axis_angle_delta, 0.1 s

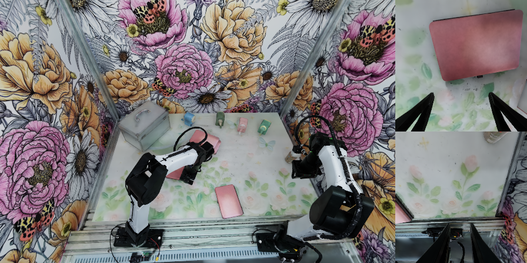R 242 -393 152, 0 0 -100, 1 -100 0, 33. L 291 106 48, 14 19 -97, 95 -30 8, 93. Camera -130 66 885, 64 0 -76, 3 -100 2

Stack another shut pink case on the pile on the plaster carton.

right position: 0.0 0.0 0.0; rotation: -0.37 -0.93 0.01 0.1; gripper: 3.2
left position: 0.2 0.5 -1.8; gripper: 9.3
